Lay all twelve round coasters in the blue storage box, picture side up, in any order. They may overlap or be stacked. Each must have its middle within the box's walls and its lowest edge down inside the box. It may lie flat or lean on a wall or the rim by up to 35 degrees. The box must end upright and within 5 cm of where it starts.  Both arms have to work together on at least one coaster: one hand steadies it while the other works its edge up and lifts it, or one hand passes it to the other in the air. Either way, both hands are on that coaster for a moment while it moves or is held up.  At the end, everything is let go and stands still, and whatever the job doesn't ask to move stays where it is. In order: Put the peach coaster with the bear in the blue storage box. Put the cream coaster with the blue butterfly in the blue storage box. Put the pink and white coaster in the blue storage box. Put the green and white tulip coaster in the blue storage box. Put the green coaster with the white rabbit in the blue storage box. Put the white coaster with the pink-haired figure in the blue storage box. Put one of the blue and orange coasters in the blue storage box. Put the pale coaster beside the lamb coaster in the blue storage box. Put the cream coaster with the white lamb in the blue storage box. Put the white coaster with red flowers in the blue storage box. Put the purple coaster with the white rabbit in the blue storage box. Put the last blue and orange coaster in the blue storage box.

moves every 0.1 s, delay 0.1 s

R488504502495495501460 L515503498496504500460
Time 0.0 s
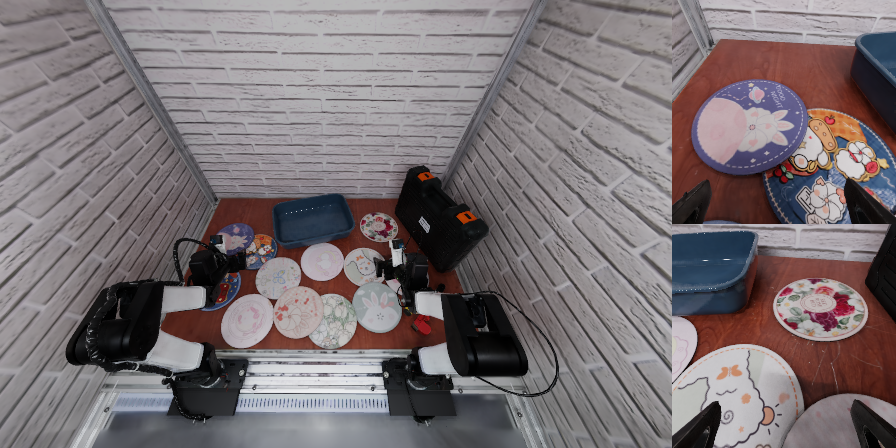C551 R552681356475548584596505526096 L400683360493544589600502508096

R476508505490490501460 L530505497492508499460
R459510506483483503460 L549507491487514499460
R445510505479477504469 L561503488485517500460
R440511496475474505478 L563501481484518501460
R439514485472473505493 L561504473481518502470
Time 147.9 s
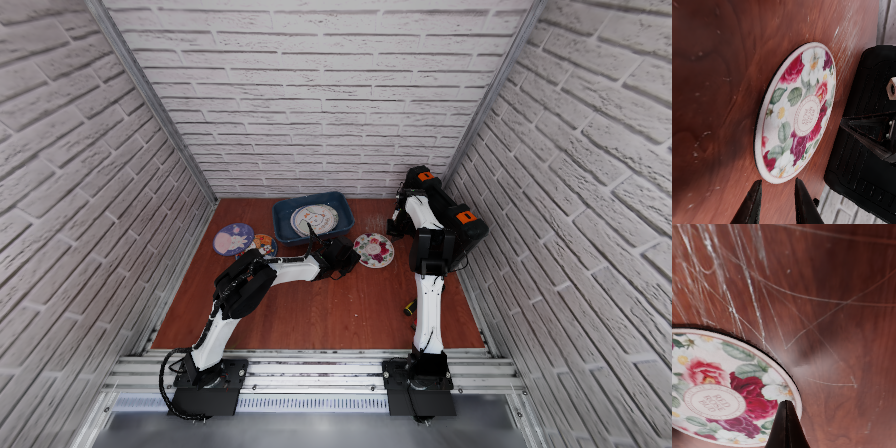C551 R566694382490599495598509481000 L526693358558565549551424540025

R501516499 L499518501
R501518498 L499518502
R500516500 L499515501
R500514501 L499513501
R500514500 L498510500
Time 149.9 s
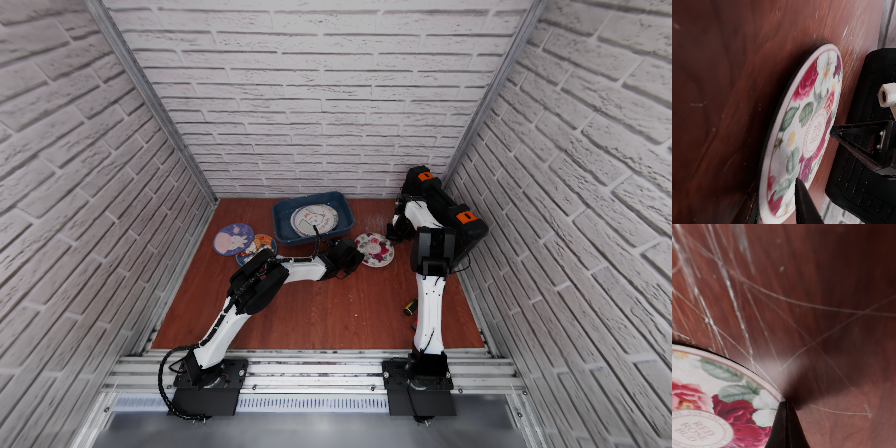C551 R566701382489599497598511481000 L531699363559563551549422539025

R500514496 L505498504499500502500
R500506497 L502492502500500501500
R500505497 L501483501502501497500
R500503498 L502474502505501495500
R500503499 L504465503507501492500
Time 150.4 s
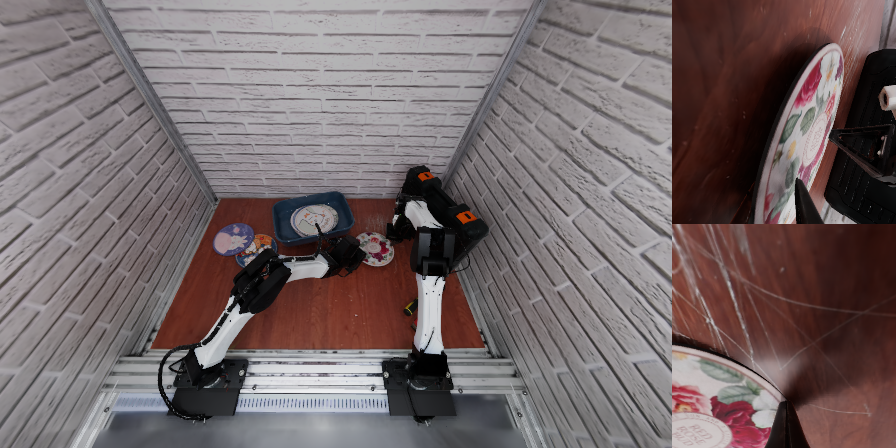C551 R566700382489599496598511481000 L533699365558563551549422539025

R500502499 L506456504509501489500
R500503499 L506456504508501490500
R500503499 L507457505508501491500
R500503499 L507457505507501492500
R500503499 L507458505506501492500
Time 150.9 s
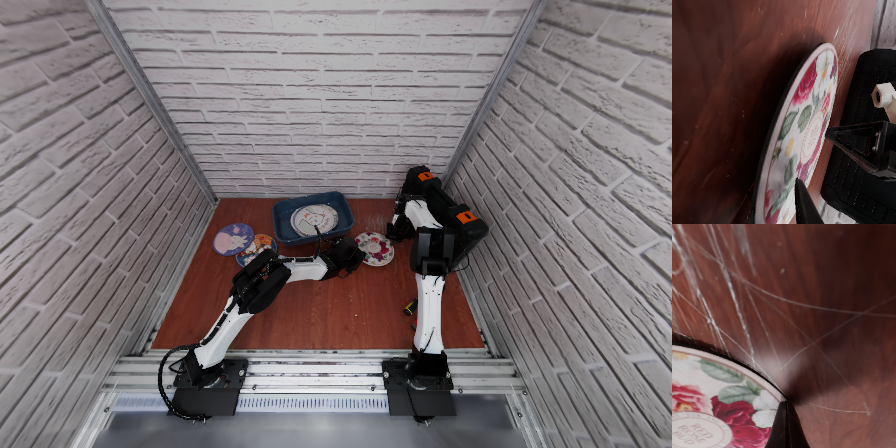C551 R566700382489599496598510481000 L532698365560560553547420537025

R500503499 L506460504506501493500
R500503499 L506460504506501493500
R501503499 L505463504505501494500
R501503499 L505473503504501495500
R501504498 L503487502502501497500
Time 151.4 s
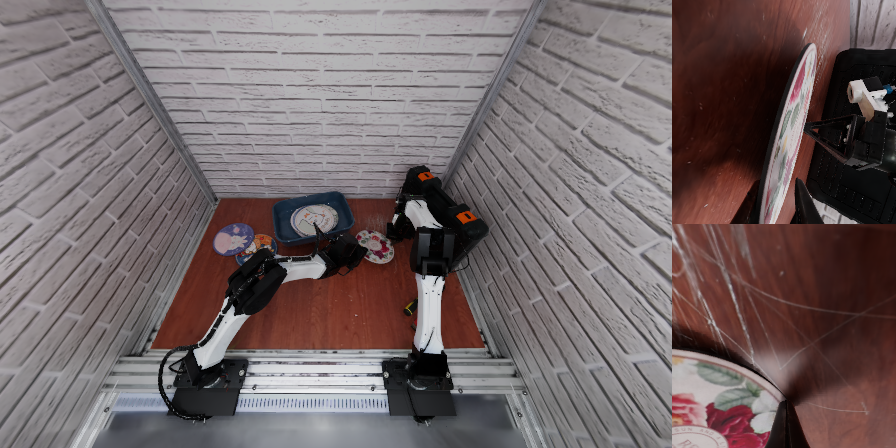C551 R566700382489599496598510481000 L534690366563554555543416534025

R500504498
R500504498 L500506499
R500503498 L499506499
R500503498 L499506499
R500503498 L500506499
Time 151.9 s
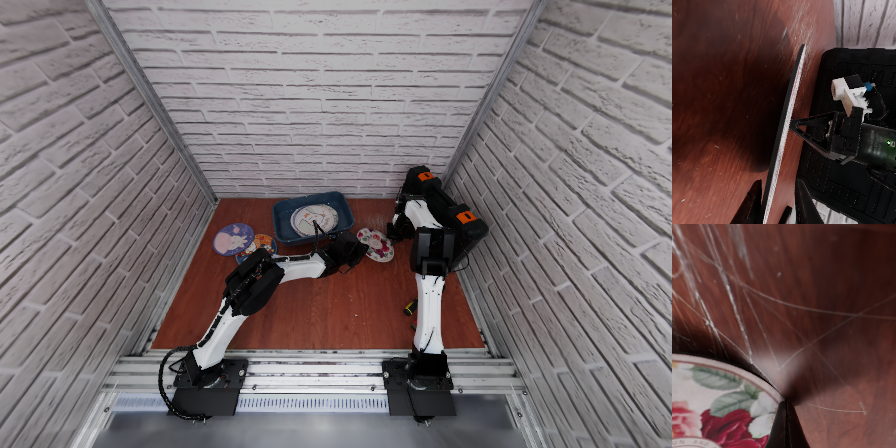C551 R566700382490599496598510481000 L534686366565552556541414532025

R500503498 L500506499
R500503498 L500506499
R500503498 L499506500
R500503498 L499505500
R500502498 L499505500
R500502498 L500505499
R500502498 L499505499
R499502498 L499505500
R499502498 L499505500
R500502498 L500505499
R500502498 L500505499
R502490499 L499498499501499500475
R504478500 L498490500502499498475
R505468500 L491481494503499496490
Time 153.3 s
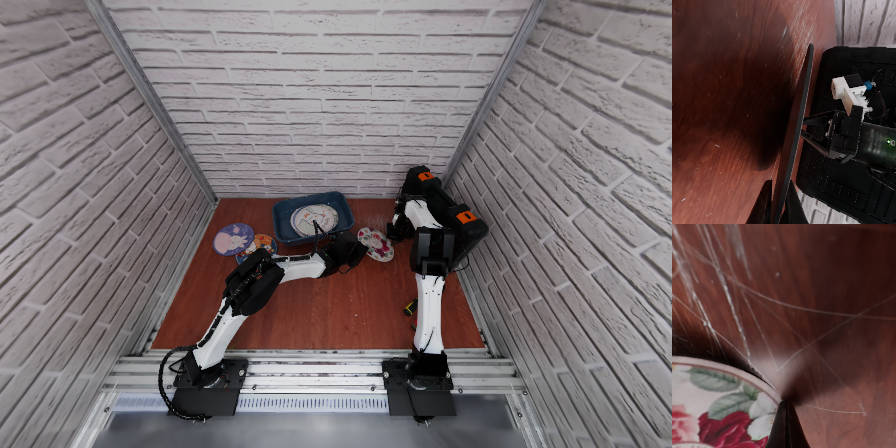C551 R567700383490599496598509481000 L535685366566550556540413530006

R505462498 L480482484500499499500
R505453498 L472465478
R506449497503500500500 L470449476500499499500
R505456492 L474430480
R503459492 L479414485503499496498
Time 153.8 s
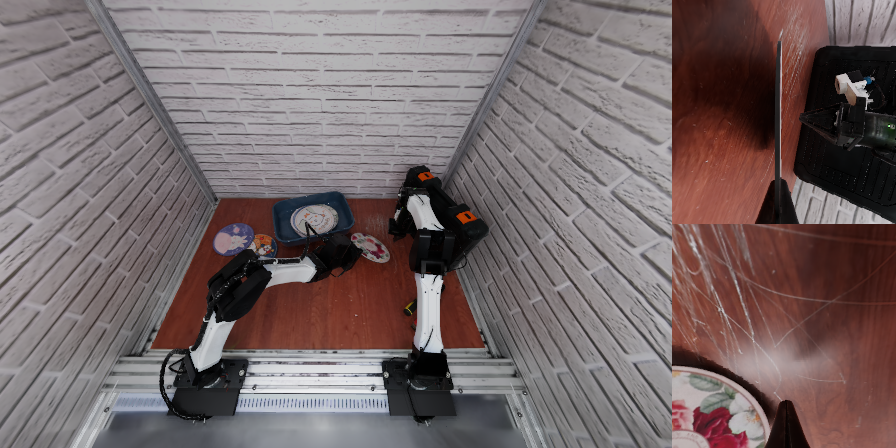C551 R568693382490599492598508480000 L527679360566550556540414530002

R502455494505499501500 L480409493503499496498
R502451495507499501500 L478414497
R502446495508499500500 L470427510500498500498
R502445494508499500500 L461435522500496501498
R502447493508500500500 L449447533500495502498
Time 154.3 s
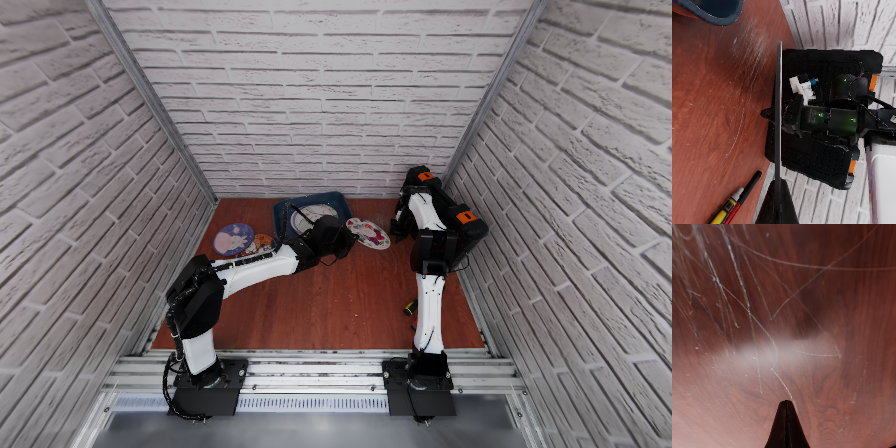C551 R568689378490599489598507480000 L520652359567547558537412529002

R502450490507500500500 L442454537501495502498
R502451489507500501500 L441462537501496502498
R502451489507500501500 L442465536501497502498
R502452489508500500500 L445474535500498502498
R501454489508499500500 L447483537499498502498
